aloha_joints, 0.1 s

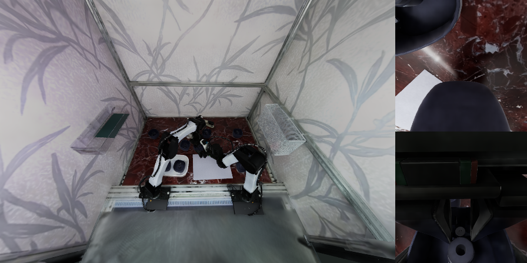R joints 39 109 34 55 -10 -3, 331 10 85, 61 73 -32, 77 -64 0, 84. L joints -34 132 117 -77 9 -87, 348 30 85, -11 -12 -99, 78 -62 -1, 23. Camera -140 32 867, 63 0 -78, 3 -100 2
[-0.599, 2.299, 2.042, -1.337, 0.150, -1.517, 0.24, 0.683, 1.898, 0.598, 0.966, -0.175, -0.052, 0.90]

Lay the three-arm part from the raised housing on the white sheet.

[-0.598, 2.287, 2.040, -1.340, 0.139, -1.516, 0.24, 0.681, 1.902, 0.598, 0.980, -0.181, -0.055, 0.83]
